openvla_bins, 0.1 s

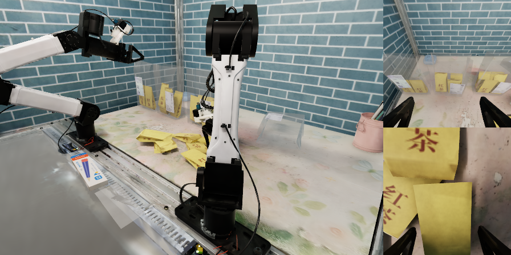R 88 50 793, -14 85 51, 63 -32 71, 82. L -226 -281 894, 65 -3 76, 74 26 -63, 88. Camera 377, 0 -92 -39

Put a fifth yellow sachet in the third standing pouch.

128 128 128 128 128 128 114 128 128 128 128 128 128 244
